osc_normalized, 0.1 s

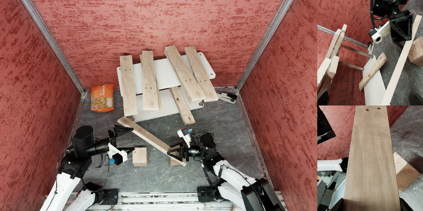R 179 -70 183, 9 99 -14, 64 -16 -76, 61. L 183 104 325, 30 -93 -24, -54 4 -84, 93. Camera -99 -18 1005, 56 0 -83, -3 -100 -2

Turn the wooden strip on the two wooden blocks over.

[0.008, -0.023, -0.017, -0.027, -0.105, 0.038, -0.01, 0.003, 0.001, -0.008, 0.017, 0.098, 0.018, -1.00]
